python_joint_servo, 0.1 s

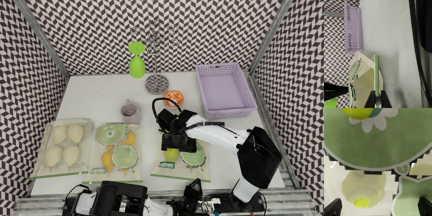R joints 47 98 71 -62 -1 53, 208 -74 83, 0 2 -100, -10 -99 -2, 94. L joints -99 126 61 20 -64 41, 78 -151 36, 83 -45 -32, -34 4 -94, 9. Camera -88 -14 861, 55 0 -83, -2 -100 -2
right.servo_j([0.827, 1.705, 1.243, -1.074, -0.019, 0.930])
right.gripper.move(0.094)
left.servo_j([-1.736, 2.197, 1.058, 0.349, -1.118, 0.723])
left.gripper.move(0.009)

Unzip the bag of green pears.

right.servo_j([0.826, 1.751, 1.192, -1.068, -0.013, 0.936])
left.servo_j([-1.741, 2.101, 0.871, 0.436, -1.122, 0.717])
left.gripper.move(0.000)
